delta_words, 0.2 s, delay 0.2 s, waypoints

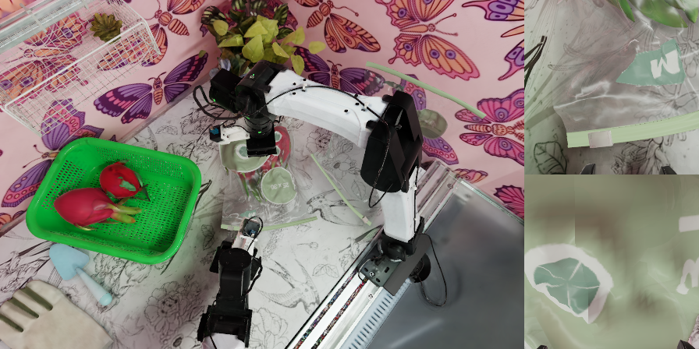R 2 635 365, 5 99 16, -10 -15 98, 70. L -58 703 127, -5 64 77, 94 30 -19, 35. Camera 749, 1 92 39, 100 -1 0

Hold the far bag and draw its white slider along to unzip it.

R right 9 down 28 near 10 tipnear 5 tipright 3 close 1 L left 9 up 9 near 4 ccw 4 tipright 1 open 1
